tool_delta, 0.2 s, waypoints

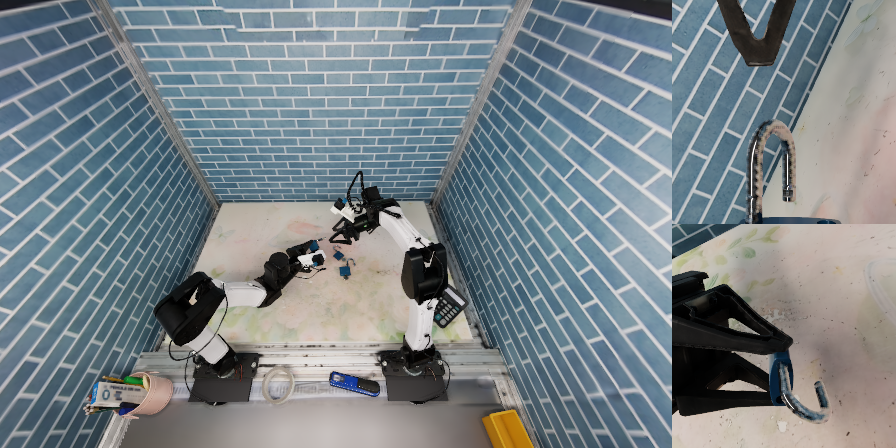R -10 677 517, -87 48 -6, 14 36 92, 73. L -93 729 498, 55 14 83, 42 81 -41, 37. Camera 903, 0 77 64, 100 1 0

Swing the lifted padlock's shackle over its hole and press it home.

R499500501501500501499 L508489498504503499463
